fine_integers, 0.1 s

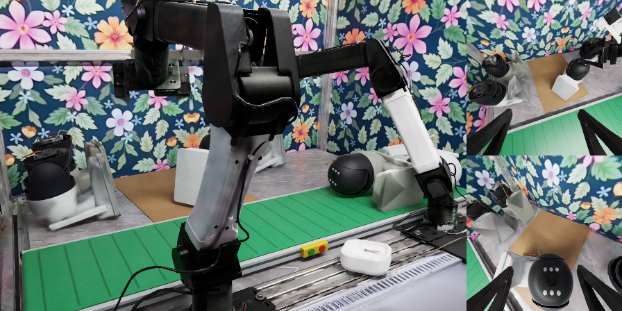R 501 15 213, 58 56 -59, 59 -79 -18, 95. L 338 259 313, 77 -28 -57, -33 -94 0, 96. Camera -436 544 411, 81 -51 -27, -53 -85 1
50072,1461,21332,-23808,-6664,-10958,9528,33779,25873,31330,26140,-4494,13650,9575

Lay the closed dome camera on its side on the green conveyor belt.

46613,-793,21662,-23742,-6368,-11667,9640,33492,26245,31455,26369,-4206,13605,9596
